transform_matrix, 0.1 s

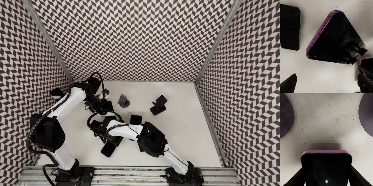R 194 108 30, 12 -5 -99, -47 -88 -2, 71. L 344 210 153, 11 -8 -99, -55 -83 1, 98. Camera -96 -47 869, 63 0 -78, 1 -100 1
right matrix: 0.874 -0.470 0.123 0.194 -0.468 -0.883 -0.045 0.108 0.130 -0.018 -0.991 0.030; gripper: 0.071
left matrix: 0.825 -0.554 0.109 0.344 -0.548 -0.832 -0.082 0.210 0.136 0.008 -0.991 0.153; gripper: 0.098

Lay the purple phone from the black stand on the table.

right matrix: 0.872 -0.477 0.105 0.188 -0.474 -0.879 -0.056 0.107 0.119 -0.001 -0.993 0.017; gripper: 0.059
